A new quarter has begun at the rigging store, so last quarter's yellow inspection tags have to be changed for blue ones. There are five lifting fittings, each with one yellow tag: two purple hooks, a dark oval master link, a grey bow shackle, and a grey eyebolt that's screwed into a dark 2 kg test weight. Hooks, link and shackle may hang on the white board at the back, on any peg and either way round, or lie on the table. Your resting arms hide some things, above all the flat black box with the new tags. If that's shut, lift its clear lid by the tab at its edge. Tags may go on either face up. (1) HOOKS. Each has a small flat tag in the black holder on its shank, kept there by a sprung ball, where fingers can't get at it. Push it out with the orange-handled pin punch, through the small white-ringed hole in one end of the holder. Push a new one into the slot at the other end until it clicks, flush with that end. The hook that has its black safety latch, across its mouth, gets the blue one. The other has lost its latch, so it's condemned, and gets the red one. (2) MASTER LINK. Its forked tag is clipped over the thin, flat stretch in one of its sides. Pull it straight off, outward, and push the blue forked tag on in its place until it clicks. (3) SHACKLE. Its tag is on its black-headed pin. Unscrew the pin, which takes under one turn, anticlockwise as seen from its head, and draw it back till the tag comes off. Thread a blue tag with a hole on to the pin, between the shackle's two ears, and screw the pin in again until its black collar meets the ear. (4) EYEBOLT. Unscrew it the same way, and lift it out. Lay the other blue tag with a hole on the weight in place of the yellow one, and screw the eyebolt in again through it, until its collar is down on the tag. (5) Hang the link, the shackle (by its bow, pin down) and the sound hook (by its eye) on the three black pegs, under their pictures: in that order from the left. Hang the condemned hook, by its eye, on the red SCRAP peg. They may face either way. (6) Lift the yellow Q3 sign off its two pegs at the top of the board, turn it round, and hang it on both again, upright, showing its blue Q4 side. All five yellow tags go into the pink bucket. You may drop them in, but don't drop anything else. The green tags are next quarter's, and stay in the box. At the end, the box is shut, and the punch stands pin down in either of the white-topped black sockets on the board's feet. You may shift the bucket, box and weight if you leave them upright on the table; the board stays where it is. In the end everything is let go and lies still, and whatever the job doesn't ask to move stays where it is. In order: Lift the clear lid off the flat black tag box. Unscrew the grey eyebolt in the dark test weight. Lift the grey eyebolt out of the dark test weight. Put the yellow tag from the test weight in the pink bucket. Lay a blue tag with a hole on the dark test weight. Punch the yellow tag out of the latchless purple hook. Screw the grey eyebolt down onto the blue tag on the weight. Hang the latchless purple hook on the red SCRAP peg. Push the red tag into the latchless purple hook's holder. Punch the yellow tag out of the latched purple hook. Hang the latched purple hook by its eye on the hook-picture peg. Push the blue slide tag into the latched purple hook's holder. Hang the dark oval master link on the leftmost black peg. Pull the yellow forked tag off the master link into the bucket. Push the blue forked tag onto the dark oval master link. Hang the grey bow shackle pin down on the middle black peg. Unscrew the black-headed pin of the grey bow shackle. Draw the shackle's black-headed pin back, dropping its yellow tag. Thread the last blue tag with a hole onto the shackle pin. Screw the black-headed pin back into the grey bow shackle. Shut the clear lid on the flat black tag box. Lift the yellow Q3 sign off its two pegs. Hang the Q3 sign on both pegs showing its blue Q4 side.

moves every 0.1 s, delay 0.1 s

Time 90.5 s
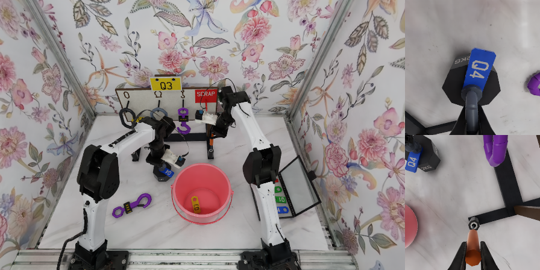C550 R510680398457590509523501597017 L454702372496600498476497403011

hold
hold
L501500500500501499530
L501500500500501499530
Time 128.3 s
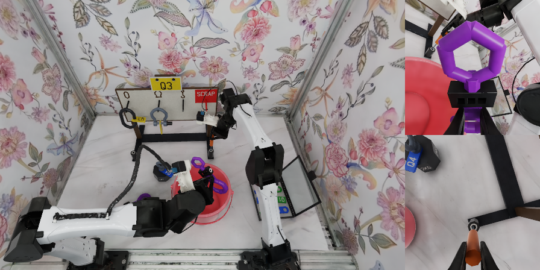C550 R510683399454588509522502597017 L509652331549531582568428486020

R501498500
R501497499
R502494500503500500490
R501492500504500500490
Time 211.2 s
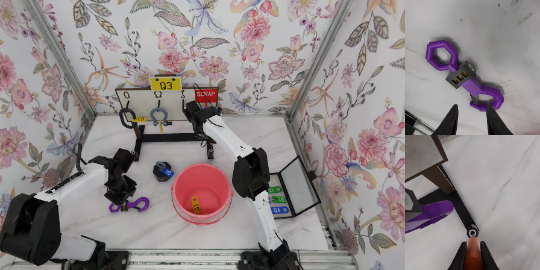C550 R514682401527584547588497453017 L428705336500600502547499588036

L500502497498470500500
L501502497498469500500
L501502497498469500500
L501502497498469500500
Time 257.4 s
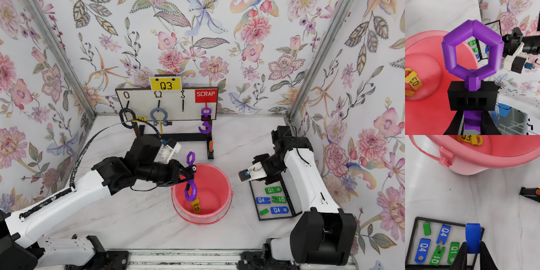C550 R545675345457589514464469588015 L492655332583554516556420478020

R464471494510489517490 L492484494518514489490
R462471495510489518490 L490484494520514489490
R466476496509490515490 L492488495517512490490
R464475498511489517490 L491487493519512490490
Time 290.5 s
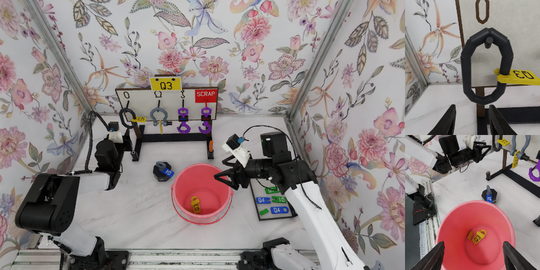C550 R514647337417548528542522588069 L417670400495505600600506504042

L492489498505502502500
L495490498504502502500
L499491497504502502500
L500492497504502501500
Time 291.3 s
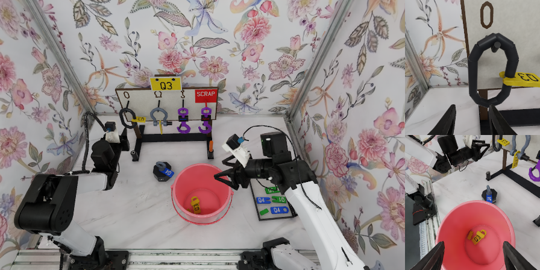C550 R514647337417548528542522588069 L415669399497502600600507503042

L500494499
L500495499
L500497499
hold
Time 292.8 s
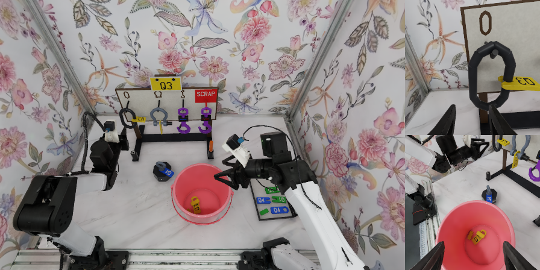C550 R514647337417548528542522588069 L415667399498500600600508502042

L501496525500500499500
L500500525
L500505521
L499506518
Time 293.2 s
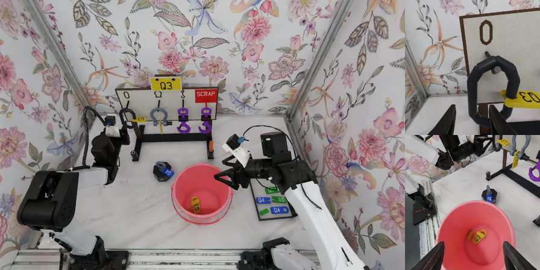C550 R514647337417548528542522588069 L415664405498498600600508502042

L499504517
L499505516
L499505516
L498506513
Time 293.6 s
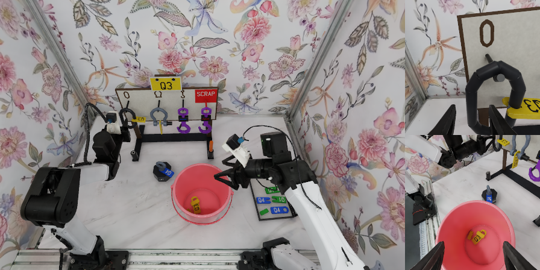C550 R514647337417548528542522588069 L416664408498498600600508502042

L498506512
L498506512
L499506511
L500506510
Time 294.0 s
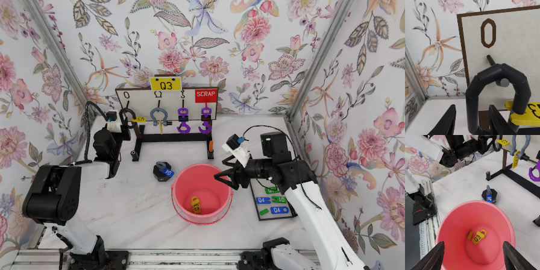C550 R514647337417548528542522588069 L415664410497498600600508503042

L499506508
L499506507
L499506507
L499506507
L500505506
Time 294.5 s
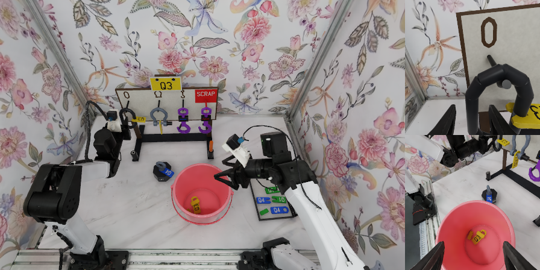C550 R514647337417548528542522588069 L415664411497499600600508503042

L500503504
hold
hold
hold
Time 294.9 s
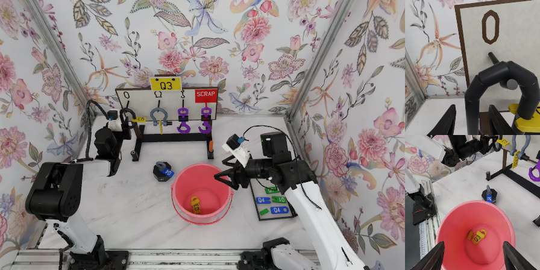C550 R514647337417548528542522588069 L415665412497500600600508503042

hold
L500500500501500499460
L500500500501500499460
L500500500501500500480
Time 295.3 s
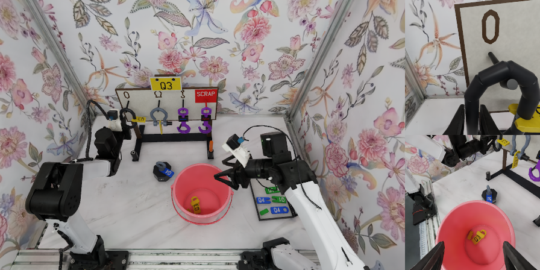C550 R514647337417548528542522588069 L415665412497500600600507503014

L500499500501499500488
L500499500501499500488
L500499499500499500488
L500493499
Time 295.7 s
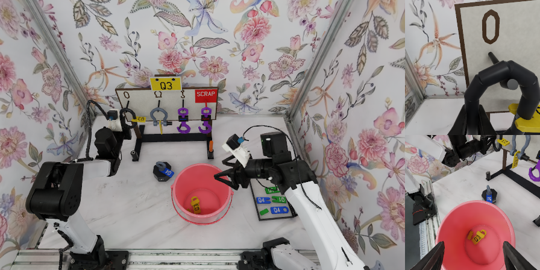C550 R514647337417548528542522588069 L415665412498500600600507503014

L501486499
L501479499
L501474499
L501475497
L501477497
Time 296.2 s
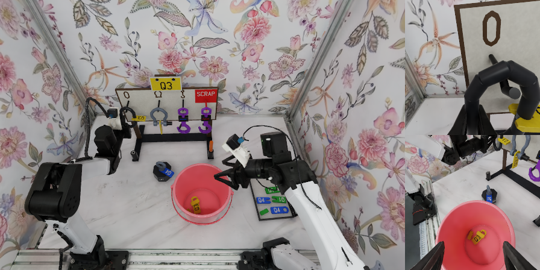C550 R514647337417548528542522588069 L415664413497503600600507502014

L502477491504500500490
L504476486505501500490
L504476481505501500490
L504477477506500500490
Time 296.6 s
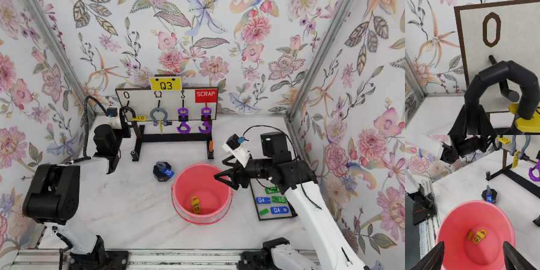C550 R514647337417548528542522588069 L415663411497504600600507502014

L504480476505500500490
L503482477505500500490
L503482479505500500490
L503481481505500500490
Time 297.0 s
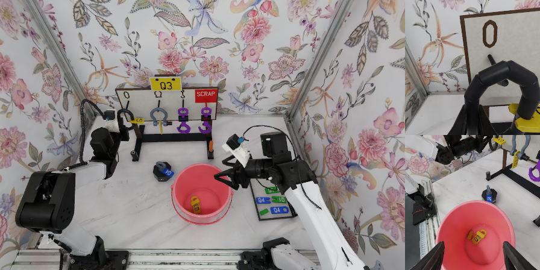C550 R514647337417548528542522588069 L415662406497504600600507502014

L503481483505500500490
L504482484504500500490
L504484484504500500490
L504485483504500500490
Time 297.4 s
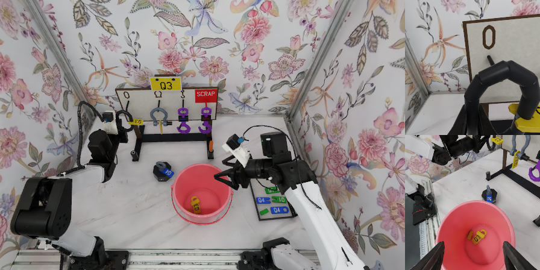C550 R514647337417548528542522588069 L415661403497503600600507502014

L504487486504500500490
L503487489504500500490
L503486492504500500490
L503486492504500500490
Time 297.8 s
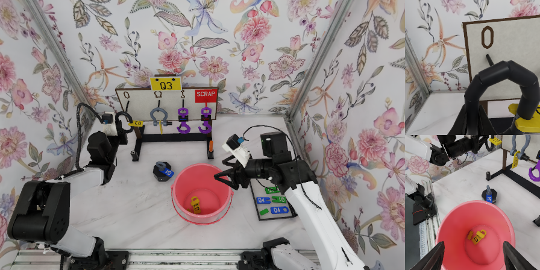C550 R514647337417548528542522588069 L415661401497503600600507502014

L503486492504500500490
L503486492504500500490
L503487494504500500490
L501491496
L500497499
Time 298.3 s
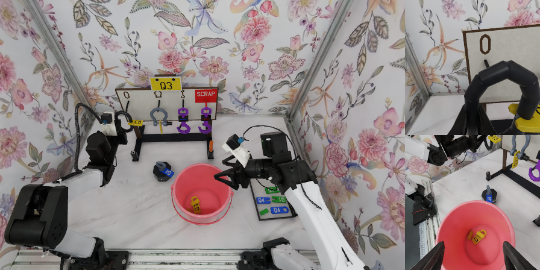C550 R514647337417548528542522588069 L416657399498500600600507502014

hold
hold
hold
R486504501494504499475 L510498494500502501490
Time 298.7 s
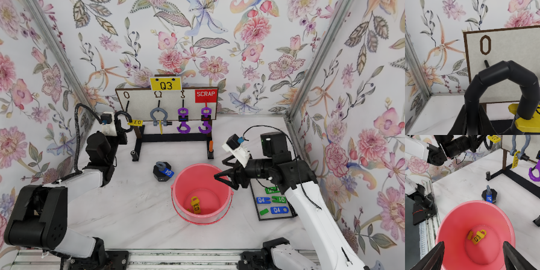C550 R514647337417548528542522588069 L416657399497500600600507503014

R472507503488508497475 L519498488498505503490
R469511506489508497486 L530497481497508505490
R476512512492509498500 L535497477496510506490
R483509517497509499500 L537501476494510507490
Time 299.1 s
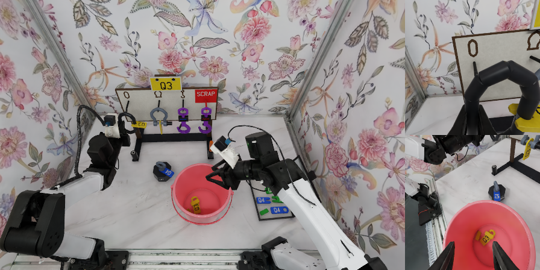C550 R505650336419554524544530585045 L424654394505499600600509496014

R489507513499507500500 L524507484493507506490
R493506508499505500500 L524511485491506507490
R499506506499504500500 L526513483491507508490
R499504504 L532512478490508509490
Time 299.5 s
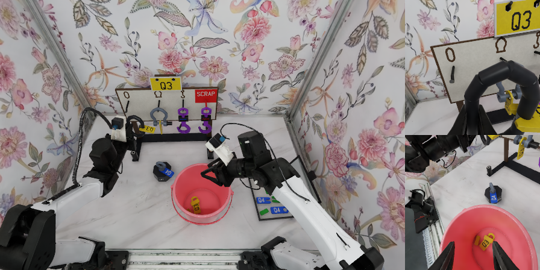C550 R503650339420554528549530582045 L433653388513502599598513487014

R499505503 L525510483492507507490
R499505502 L524510483492506508490
R499505501 L526511483491507508490
R499503501 L532510479491508509490
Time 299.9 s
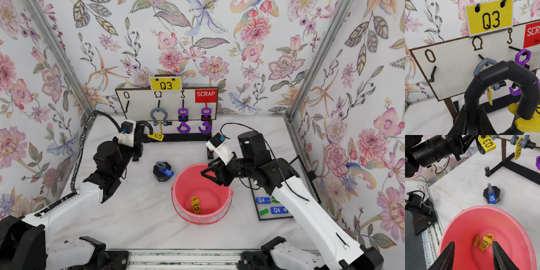C550 R503651340421554529550531581045 L443653381522507597596518477014

L525506484493507507490
L523502484494506507490
L526500484494506508490
L532496480495507508490
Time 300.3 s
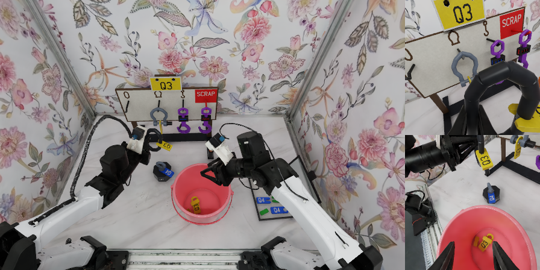C550 R503652340421554529550531581045 L452656374530515594592522467014

L525493485497506506490
L522494485496505506490
L524496484495506507490
L531494480495507508490
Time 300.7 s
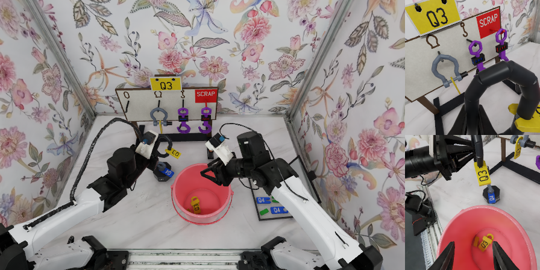C550 R503652340421554529550531581045 L462655368537520591587525458014

L524494484496506506490
L521495486496505506490
L519498487496505507490
L521497487496505507490
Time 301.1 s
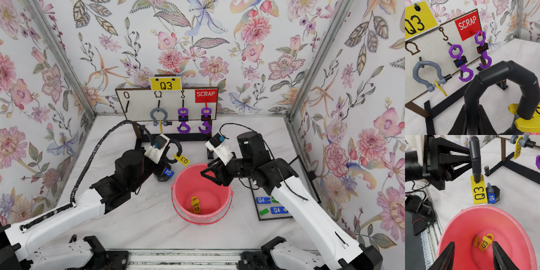C550 R503652340421554529550531581045 L471654362544525586582528450014

L522497487497505506490
L517500491496503506490
L510503497497501506490
L508503498497501505490
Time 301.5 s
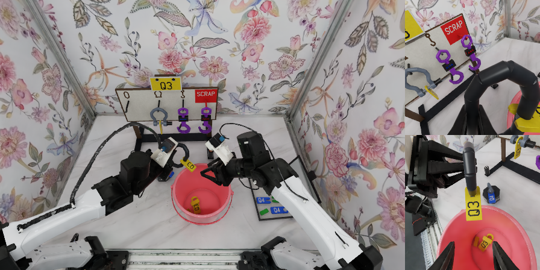C550 R503652340421554529550531581045 L478652357549527583578530444014

L507502499497501505490
L509500498497502504490
L510499498498502504490
L510500497498502503490
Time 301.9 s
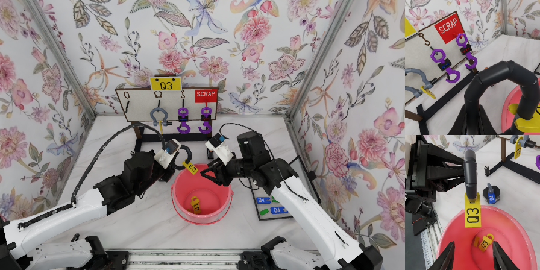C550 R503652340421554529550531581045 L479652356550530581576530442014

L510500497498502504490
L509500498498501504490
L506499500498500503490
L503499502
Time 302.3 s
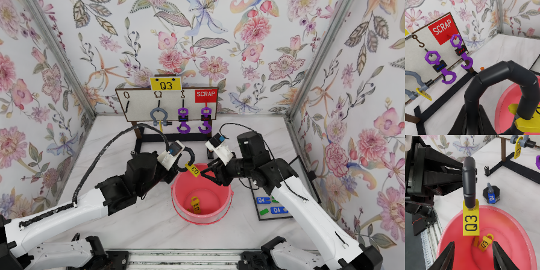C550 R503652340421554529550531581045 L482653354551531580574531440014

L501500503
L502500503
L502499503
L502499503
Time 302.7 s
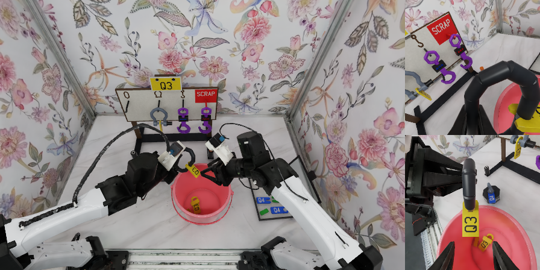C550 R503652340421554529550531581045 L482653354551532580574532440014

L501499503
hold
hold
hold
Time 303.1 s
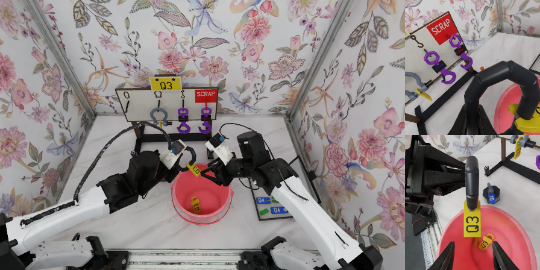C550 R503652340421554529550531581045 L482653354550533580574532440014

hold
hold
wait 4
R499506497504502505500
R498511495507503509500
